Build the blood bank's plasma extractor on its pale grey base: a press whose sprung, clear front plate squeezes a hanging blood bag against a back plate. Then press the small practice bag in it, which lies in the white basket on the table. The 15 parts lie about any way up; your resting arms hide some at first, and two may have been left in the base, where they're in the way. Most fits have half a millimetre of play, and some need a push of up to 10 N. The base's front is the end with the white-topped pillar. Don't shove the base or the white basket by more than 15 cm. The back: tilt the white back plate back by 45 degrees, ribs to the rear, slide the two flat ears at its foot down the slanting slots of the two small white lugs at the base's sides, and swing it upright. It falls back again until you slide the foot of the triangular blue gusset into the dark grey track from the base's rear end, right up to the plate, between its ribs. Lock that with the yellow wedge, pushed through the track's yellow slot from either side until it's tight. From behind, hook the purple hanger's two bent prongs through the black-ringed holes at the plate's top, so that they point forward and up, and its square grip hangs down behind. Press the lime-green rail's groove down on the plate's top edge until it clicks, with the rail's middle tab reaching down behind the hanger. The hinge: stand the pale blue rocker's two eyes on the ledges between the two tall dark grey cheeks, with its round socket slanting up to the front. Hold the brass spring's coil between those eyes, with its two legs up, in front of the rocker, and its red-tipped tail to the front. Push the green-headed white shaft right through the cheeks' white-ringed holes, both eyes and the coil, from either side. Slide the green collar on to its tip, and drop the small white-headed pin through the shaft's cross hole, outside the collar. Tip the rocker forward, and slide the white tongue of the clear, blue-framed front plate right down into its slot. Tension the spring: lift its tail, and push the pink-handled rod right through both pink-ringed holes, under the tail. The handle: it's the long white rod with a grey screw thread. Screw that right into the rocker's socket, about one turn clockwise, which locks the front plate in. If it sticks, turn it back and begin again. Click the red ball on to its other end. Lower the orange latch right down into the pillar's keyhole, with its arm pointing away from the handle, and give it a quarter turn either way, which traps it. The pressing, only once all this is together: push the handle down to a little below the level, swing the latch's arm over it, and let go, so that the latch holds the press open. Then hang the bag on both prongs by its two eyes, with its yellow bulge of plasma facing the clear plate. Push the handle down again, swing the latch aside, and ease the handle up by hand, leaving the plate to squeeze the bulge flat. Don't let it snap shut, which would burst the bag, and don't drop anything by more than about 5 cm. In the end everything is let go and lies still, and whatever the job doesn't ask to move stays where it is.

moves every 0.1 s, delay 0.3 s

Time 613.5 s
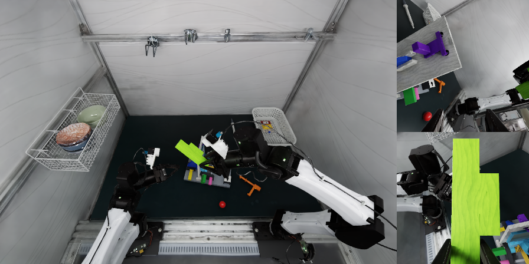C549 R501625324414548519534524591027 L477651332591508540525412460047

R504489497500500504490 L492489476529504533500
R504490498500500504490 L491486480530506532500
R503489498500500504490 L489483482531507532500
R503490498501499504490 L488482487531508531500
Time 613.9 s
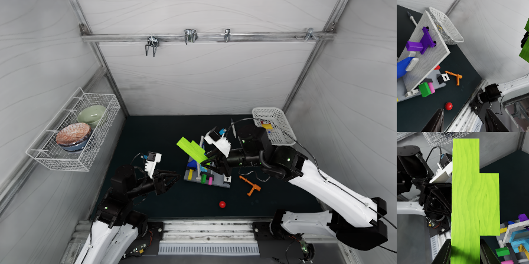C549 R501623324414546519535528589027 L477646322588522542546435439047

R501492499501499503490 L490482489531510532500
R500494500 L490483493531511532500
R499496501 L491482494531512531500
R499497501 L491480498532512531500
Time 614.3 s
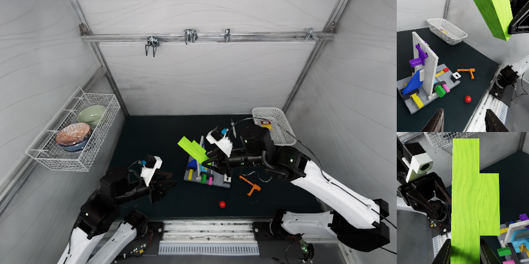C549 R502622323413545519534529589027 L475639316585530543552467421047

R499498502 L492479500532513531500
R499498501 L494479502532513530500
L495480505531513530500
L497481506531514530500
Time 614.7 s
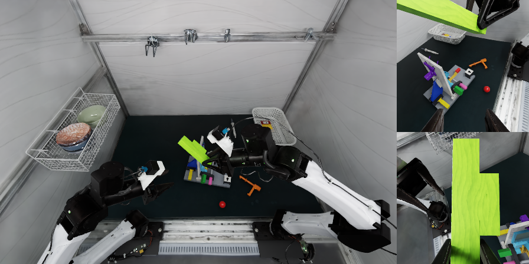C549 R502621323412544519533529590027 L473629312581539544542513410047

L498480508532514530500
L501481509532515530500
L502481510532515529500
L504481511532515529500
